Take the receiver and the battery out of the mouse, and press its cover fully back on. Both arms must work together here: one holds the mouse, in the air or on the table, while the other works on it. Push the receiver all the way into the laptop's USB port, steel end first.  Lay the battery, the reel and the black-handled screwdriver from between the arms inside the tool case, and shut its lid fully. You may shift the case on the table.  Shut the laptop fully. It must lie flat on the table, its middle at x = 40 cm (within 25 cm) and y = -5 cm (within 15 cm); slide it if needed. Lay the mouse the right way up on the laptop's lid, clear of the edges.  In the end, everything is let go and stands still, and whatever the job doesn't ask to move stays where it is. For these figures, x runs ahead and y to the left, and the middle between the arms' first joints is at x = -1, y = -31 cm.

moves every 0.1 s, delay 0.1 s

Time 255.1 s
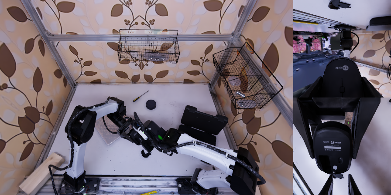C550 R492686332458582539566498575021 L484686335574528439565497576057

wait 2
R499503498
R498505498
R499505498
R500504499
hold
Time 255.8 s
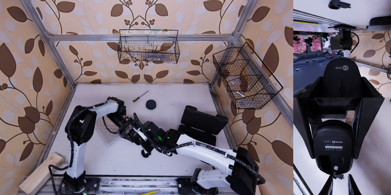C550 R491687331458582539566498575021 L484686335574528439565497576057

hold
hold
R499503500
R498505501
R498506502
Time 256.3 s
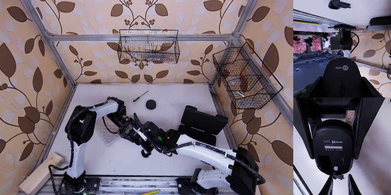C550 R491688331458582539566498575021 L484686335574528439565497576057

R497506503
R497505504
R496504504
R496504505
R496503505
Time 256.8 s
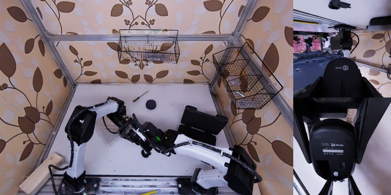C550 R490690332458582539566498575021 L484686335574528439565497576057

R496502504
R496501503 L501499499
R497500503 L502498499
R498500503 L501497499
R498500503 L501497500
R497500502 L501497500
R497500502 L501497500
R498499502 L501497499
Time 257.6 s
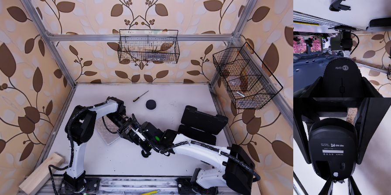C550 R490691333458582539566498575021 L484687336573529439565498576057

R498499502 L502497499
R498499501 L502497499
R498498501 L502497499
R498498501 L502497499
R498498501 L501497499
R498498501 L501497499
R499498501 L501497499
R499498501501499500495 L501497499
R499498501501500500495 L501497499
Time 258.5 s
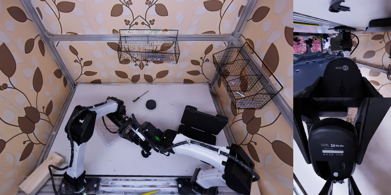C550 R489691333459582539566498575020 L484687336573530439565497576057

R499498501501500500492 L501497499
R498498501501500500492 L501497498
R498498500500500501494 L501497498
R498498500500500501495 L501497498
R498498500500499501495 L501497498
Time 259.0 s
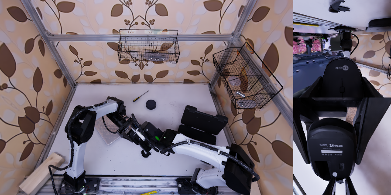C550 R490691333459582539566497575013 L484687336573530439565497576057

R498498500500500501495 L501497498
R498498500500500501506 L501497498
R498498500 L501497499
R498498500 L501497499
R498498500 L501497499
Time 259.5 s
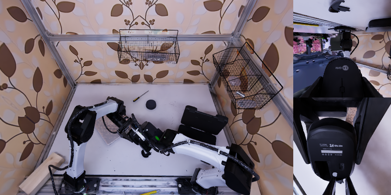C550 R490691333459582539566497575012 L484687336574530439565497576057

R498498500 L501497499
R498498500 L501497499
R498498500 L501497499
R498498500 L501497499
R498498500 L501497499
R498498500 L501497499
R498498500 L500497499
R498498500 L500497499
R498498500 L500497499
R498497499 L500497499
R499496499 L500498499
R499495499 L500498499
R500494498 L500498499
R500494497 L500498499
R500493497 L500498499
R501492497
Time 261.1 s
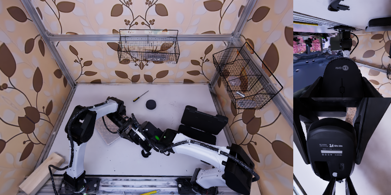C550 R490691333460583539566497575012 L484687336574529439564497576057

R501491497
R501490496
R501490496 L498500499
R501489496 L497500500
R501489496 L497501499
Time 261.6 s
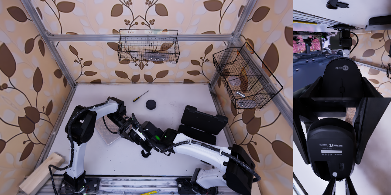C550 R491690333460583539566496575012 L485686336574528439564496577057

R501489495 L497502499
R502489495 L497503500
R503489495 L497503500
R503489495 L497504500500501503490
R503489495 L497505500500502503490
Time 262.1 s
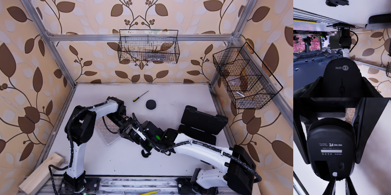C550 R491689333460583540566496575012 L485685336575527440563497577057

R503490495 L497505500500502503490
R503490495 L497505500500502503490
R503491495 L497506499500502503490
R503491495 L496506499500502503490
R502493495 L496507499500501503490
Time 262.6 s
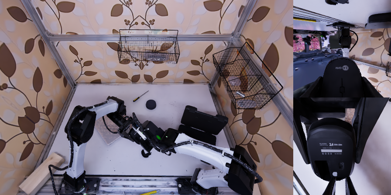C550 R491688333460582540567496575013 L485684336575527439564497577057

R502494496 L496508499500501503490
R501495496 L496509500500501503490
R500497497 L496509500
L497508500
L497507499
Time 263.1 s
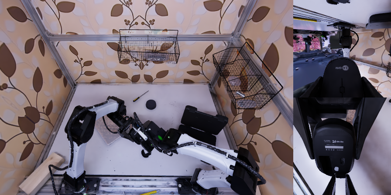C550 R492686331458582539566498575013 L485684335574527439564497577057

L498506500
R500501502 L499506500
R500500502 L499505501
R500500502 L499505501
R500500503 L500504501
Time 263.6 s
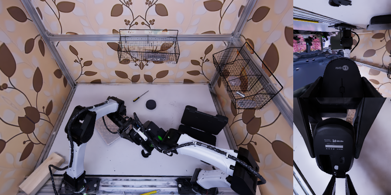C550 R492686331458582538566498575013 L485685335573528438565498576057

R499500503 L500503501
R499500503 L500502501
R499500503
R499500503
R499500502
R499500502
R499499502
R499499502
R500497501
R502495500
R505490497
R507485495
R511485490502501501500
R515487484502503503500
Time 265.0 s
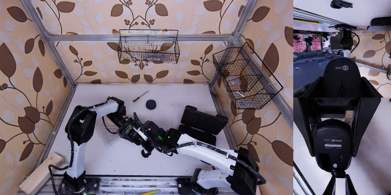C550 R492685331459582539566498575013 L484686335573528438565499576057

R515502481502506505500
R518522479501509504500 L502499502
R513542490499509500500 L494497515502495498490
R504545503500508500500 L485497528502490498490
R499534510501506501500 L483496531502489498490
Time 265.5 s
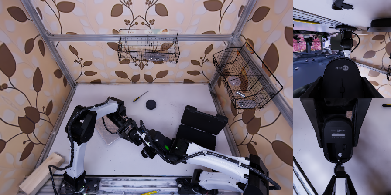C550 R494685326453575547570499571013 L483686336574529439564500577057

R494533514501505502500 L478496535502487498490
R493533517502505502500 L478495535502487498490
R494531515501504501500 L481494531502488498490
R494533514501503500500 L478493533502487498490
R493532516502503501500 L475493533502486498490
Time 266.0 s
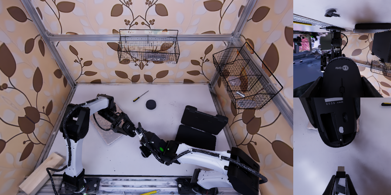C550 R489695333453570553575500567013 L474686347583529452550500586057

R495531513502503501500 L478493530503488498490
R496534514502503500500 L475492531503487498490
R494533515503502501500 L473491532503487498490
R495530514502502501500 L476492528503488498490
R497532512502502500500 L472492529503487498490
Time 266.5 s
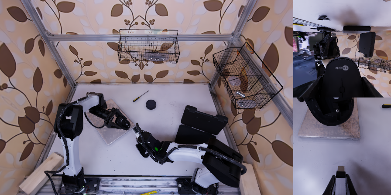C550 R483705341452565558577501563013 L463686358589529466536500593057

R498530510502501500500 L471492527502487498490
R500529508 L473492525502488498490
R505526503500501498500 L474492523503489498490
R507521499499500497500 L478493519502490498490
R509520496499500496500 L481493516502491498490
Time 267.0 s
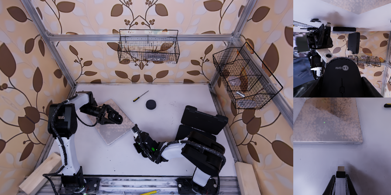C550 R479711346450560562579502561013 L452685365593529480521500598057

R511522494497499495500 L484493515502492498490
R513523493497499493500 L487492514502494498490
R513523492496499493500 L489492512503494498490
R513523492496499493500 L491492512503495498490
R514525492496499492500 L494493509502496498490
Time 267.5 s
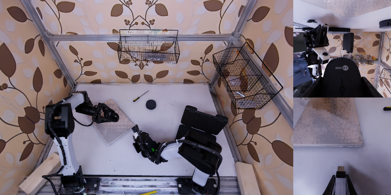C550 R478711347449557564579503561013 L446685368594530486514500599057

R515526491496499492500 L496493508503497498490
R515526490495499492500 L498492507503497498490
R516526490495499492500 L498493507503497498490
R515526490496499492500 L498492507503498498490
R515526490496499492500 L498492507503498498490
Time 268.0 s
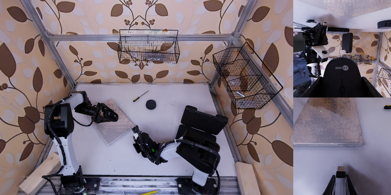C550 R478713347449557564579503561013 L445685369595530487513501599057

R515525490496499492500 L498492506503498498490
R514522490496499492500 L499494504
R514521490496499492500 L500496502
R514521490495499492500 L500497501
R514521491495499492500 L500498500
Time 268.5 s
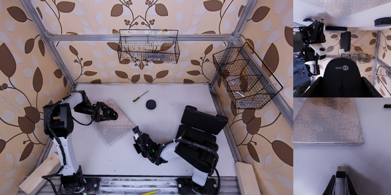C550 R479714347449557564579503561013 L445684371595529490511499599057

R512519491496499493500
R509516493496499494500
R506510495497499496500
R502504498
R500501498
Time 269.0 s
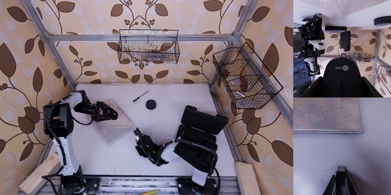C550 R482719345453563562579500561013 L445684371595528490511497599057

hold
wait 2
R500501499499499500514
R500501499500499500511
R500500500500500500506
R500498502
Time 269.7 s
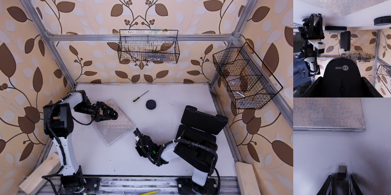C550 R482720344452564560579500562024 L445684371595528490511497599057

R500498502
R500498502
R503490498
R506482493
R509476489501498497500
R510471488501497495500
R508481488501492488500
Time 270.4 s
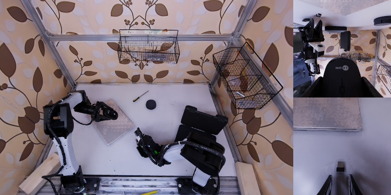C550 R484715342452564560578500562024 L445684371595528490511497599057

R507492488500489482500
R504499490499486479540
R501498490499483478540
R500496489499481479529
R501495488498481480509
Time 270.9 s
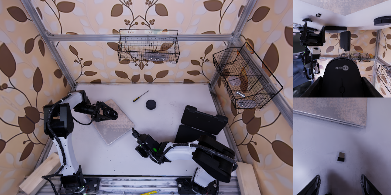C550 R487714338459574553567485573065 L445684371595528490511497599057

R501495488497480481500
R502495487497480481500
R502496487496479481500
R503498487496479481500
R504500487494479481500
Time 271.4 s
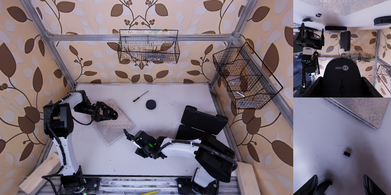C550 R487712335467584543544474586071 L445684371595528490511497599057

R505503487493478480500
R505503486493478480500
R505502485492477481500
R506502485491477482500
R507501485491477482500
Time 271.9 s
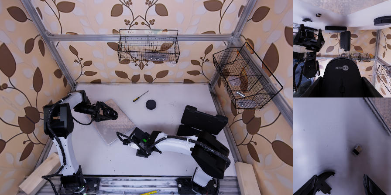C550 R488712332477593530515473595071 L445684371595528490511497599057

R507501484490477483500
R508501484489477484500
R508501483488477484500
R508500483487477484500
R509500484486477485500
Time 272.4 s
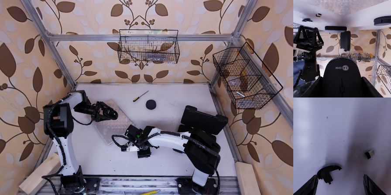C550 R489713328489598516484482597071 L445684371595528490511497599057

R509499483486477486500
R510500485488484489500
R509499488491490492500
R508499491494495495500
R505499493495497497500
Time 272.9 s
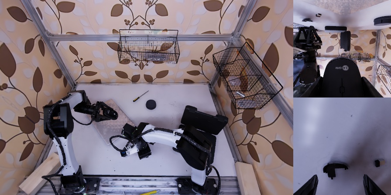C550 R490713325498600505463495593071 L445684371595528490511497599057

R503499495496499498500
R503498496496499498500
R502499497497500498500
R502499498
R501500498
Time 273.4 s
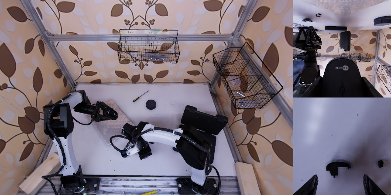C550 R491713324500600502461498592071 L445684371595528490511497599057

hold
hold
hold
hold
R502504501504497494500
R505508502507495487500
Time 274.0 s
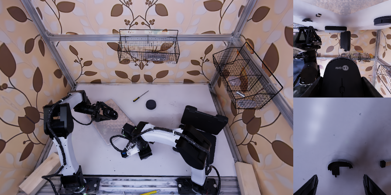C550 R491713323501600501461500592071 L445684371595528490511497599057

R508512503510493482500
R511513502512492478500
R513511503511493481500
R513509506511495484500
R511504506508497489500
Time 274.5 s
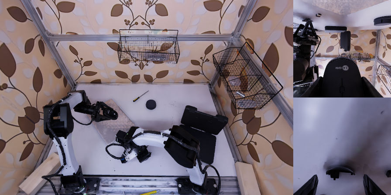C550 R492718323519598510453501588071 L445684371595528490511497599057

R508503505506499493500
R505503504505499496500
R504505502504500497500
R504507501503500497500
R504509501503500498500
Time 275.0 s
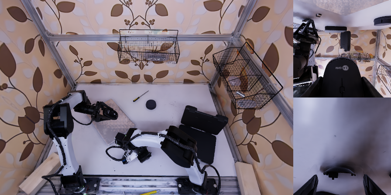C550 R494720324525596514451500587071 L445684371595528490511497599057

R503510501503500498500
R504508501503500498500
R504507500502500498500
R505505500502500498500
R505505499502500498500
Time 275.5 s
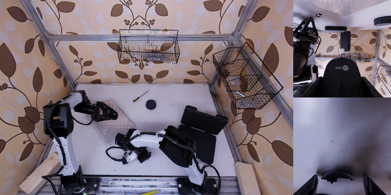C550 R493721325525596514451500587071 L445684371595528490511497599057

R505505499502500498500
R505504499502500498500
R505504499
R505503499
R504503499
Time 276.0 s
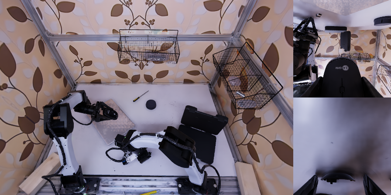C550 R494722325526595517450498587071 L445684371595528490511497599057

R504503498
R504503498
R504503498
R504503498
R504502498
R504503498
R504502498
R504502498
R504503498
R505501498
R507500498
R508499498
R510498498
R509500498
